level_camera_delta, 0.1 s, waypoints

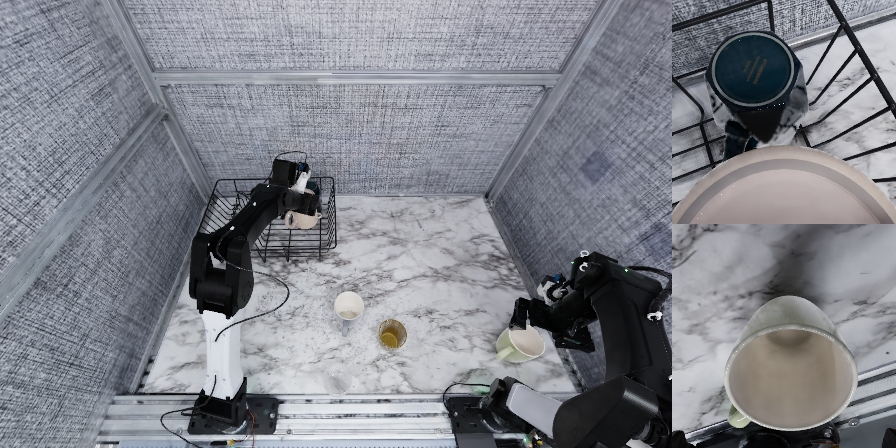R 464 647 206, -1 100 -1, 92 0 -40, 95. L -107 639 627, 24 73 64, 94 -1 -34, 86. Camera 795, 0 77 64, 100 0 0

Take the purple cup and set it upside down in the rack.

R500499500499501500501 L502529504498489502458
